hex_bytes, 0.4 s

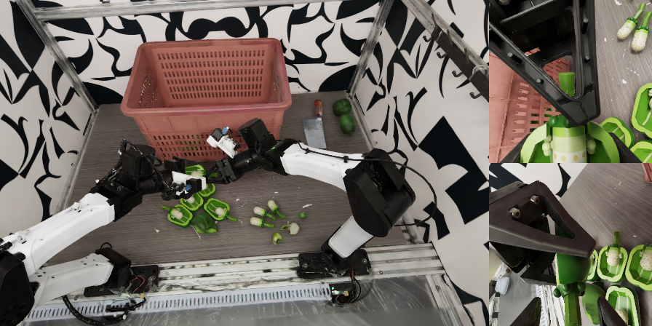R -106 656 405, -88 46 -12, 27 68 69, 51. L -148 665 418, 73 49 48, -1 71 -71, 65. Camera 841, -1 82 57, 100 2 0

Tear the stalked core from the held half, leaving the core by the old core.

8077FE8028008008007E07FC802802800800800560
